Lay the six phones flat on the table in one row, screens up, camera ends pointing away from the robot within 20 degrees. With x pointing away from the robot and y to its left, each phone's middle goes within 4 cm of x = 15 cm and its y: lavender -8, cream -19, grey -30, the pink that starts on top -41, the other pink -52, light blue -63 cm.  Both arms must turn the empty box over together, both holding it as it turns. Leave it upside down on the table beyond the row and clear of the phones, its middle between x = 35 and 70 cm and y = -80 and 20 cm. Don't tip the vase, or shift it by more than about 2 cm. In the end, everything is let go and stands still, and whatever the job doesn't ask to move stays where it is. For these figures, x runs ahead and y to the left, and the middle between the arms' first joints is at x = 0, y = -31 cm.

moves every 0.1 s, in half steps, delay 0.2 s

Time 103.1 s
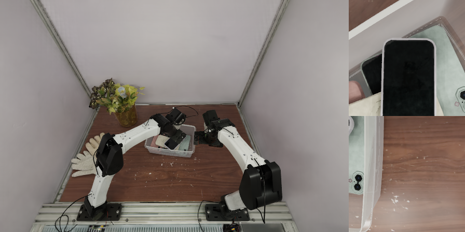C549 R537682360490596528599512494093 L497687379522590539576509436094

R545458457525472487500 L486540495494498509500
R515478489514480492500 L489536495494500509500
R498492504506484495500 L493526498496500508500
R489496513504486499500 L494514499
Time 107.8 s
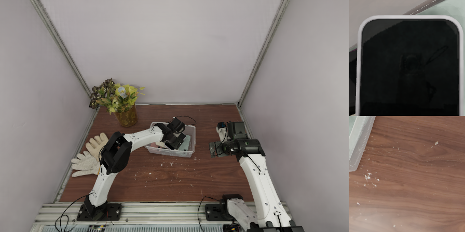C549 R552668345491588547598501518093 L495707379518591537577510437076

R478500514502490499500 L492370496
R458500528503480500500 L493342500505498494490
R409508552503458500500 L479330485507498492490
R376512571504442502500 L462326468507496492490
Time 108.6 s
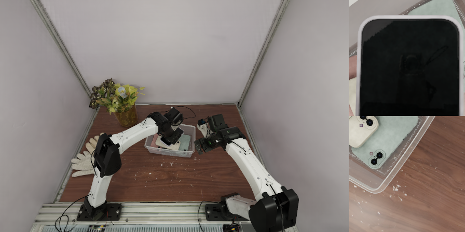C549 R531673354478590537588502548093 L489684372515594532577509437076

R330522569500416507500 L359462398512442489490
R327524569498414507500 L355472396513438488490
R336528570501422509500 L356474397518438487490
R349536568503430508500 L357476399519440489490
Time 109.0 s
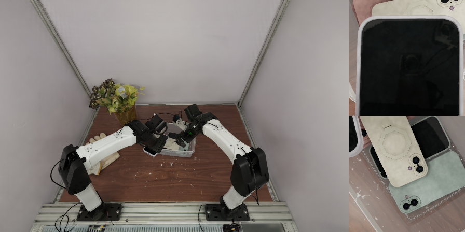C549 R508676366466591525566504575093 L470678356510594532586508450076

R396562544503452508500 L354480399519440489490
R430584529502468506500 L346488394520440490490
R471586501497482502500 L366500407521446487490
R488578494494490502500 L387510424522454486490
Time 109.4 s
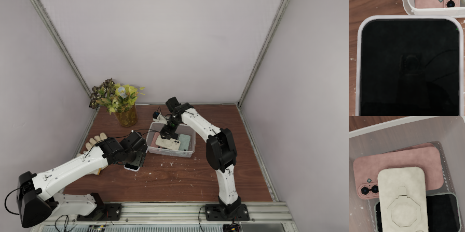C549 R481683381456589514536503593093 L443678335503593537598505479076

R496556488493492500500 L434542464522468486490
R498538487493494500500 L472572493521480487490
R496526488494494502500 L494600512517488490490
R498524487494494502500 L510610525519492489490
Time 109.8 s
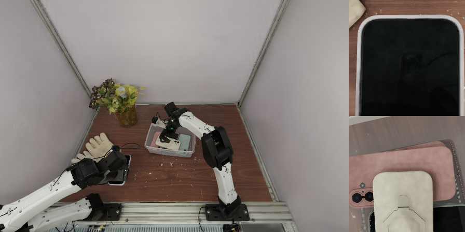C549 R480692381457589511533504594093 L427683321502590543600499496076

R498524487494494502500 L513592528521494487490
R498522487494494502500 L516574528522494489490
R498522487494494502500 L516548528520496490490
R499522486493494500500 L512538526517496493490
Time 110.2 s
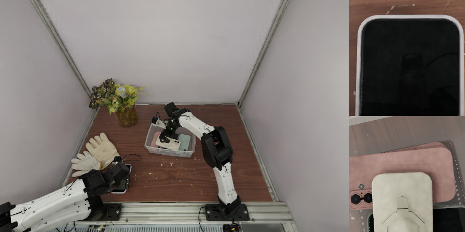C549 R479693381456589512533504594093 L425705319500591541600501498076

R501520487494494499500 L504522522515496497490
R500514493 L500512517513496498490
R501510494 L500500517513496498490
R500504497 L500494517513496498490
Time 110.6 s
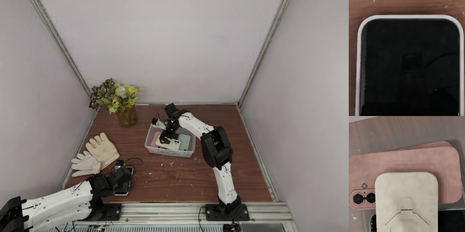C549 R479694380456589510531506595093 L425713319500591542600501498076

L500490517513496498490
L500490517513496498490
L499490516512496499490
L498492514510496500490
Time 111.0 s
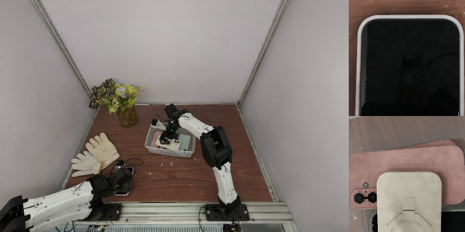C549 R479695380456589508530506595093 L425714319500591542600500498076

L497494510508496501490
L498496507506498501490
hold
hold
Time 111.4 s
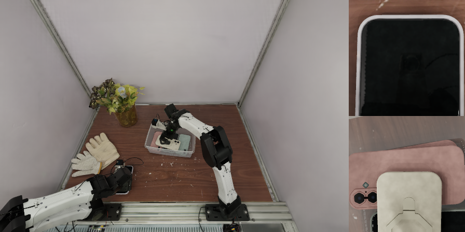C549 R479695380456589508530506595093 L425714321499589545600501500076

hold
hold
hold
R498508507503500500500 L502500499499500498514
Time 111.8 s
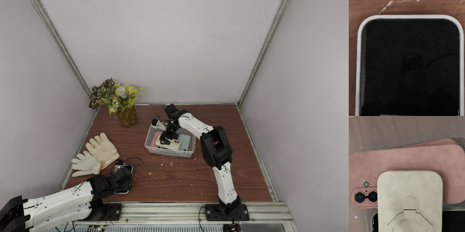C549 R479695380456589508530507595093 L424713321499589546600501500076

R493516510506500501500 L502500499499500498514
R491538511 L502500499499500498512
R491558511504498499500 L499504496
R494564509 L483488483490500510500
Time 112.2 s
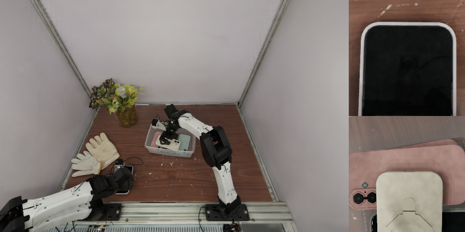C549 R479697380456589508530506595093 L425713321499588548600500501088

R494560509 L469472471485500516500
R496540508504500499500 L473416473486500515500
R496522508 L481370481490500510500
R497508510 L498364494497500500500
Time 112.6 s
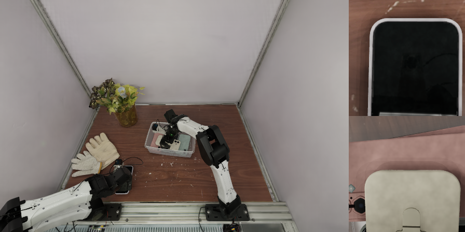C549 R479707379457590505529508595093 L423710320497589545600504501088

R500504507504500499500 L506384501500500497500
R500500507 L495446494
R500500507 L490482490492500506500
R500500507 L488502487493502508500
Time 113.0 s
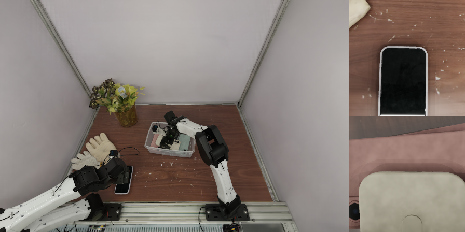C549 R478709379457590506529508595093 L426689322502587550600497501088

R500498507 L492502489494502505500
R499498506 L496502491495502504500
R499498506 L497500492
R498498507 L499500496
